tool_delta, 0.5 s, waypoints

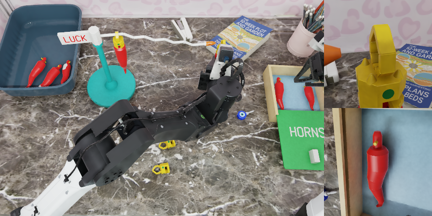R 406 614 403, -40 91 13, 92 40 -2, 38. L 165 595 459, 16 11 98, 99 -1 -16, 28. Camera 716, 0 89 46, 100 0 0

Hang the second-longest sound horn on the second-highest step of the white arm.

R500500500500500500501 L503501499500502498472
